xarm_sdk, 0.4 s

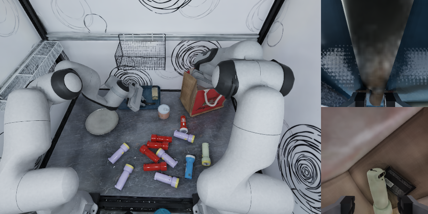R 652 -324 118, -9 33 -94, -27 -92 -29, 49. L 628 50 16, -5 -72 -69, 100 -6 0, 20. Camera -112 -72 878, 63 1 -78, 1 -100 0
right.set_servo_cartesian([651.7, -323.9, 117.7, -162.6, 10.2, -13.5])
right.set_gripper_position(539)
left.set_servo_cartesian([627.9, 49.6, 16.4, -179.9, 46.2, 86.5])
left.set_gripper_position(213)

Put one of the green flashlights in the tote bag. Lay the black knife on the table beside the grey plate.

right.set_servo_cartesian([629.5, -324.2, 275.8, -164.9, 12.3, -13.4])
right.set_gripper_position(569)
left.set_servo_cartesian([624.5, 68.7, 41.1, -179.7, 45.8, 85.7])
left.set_gripper_position(0)
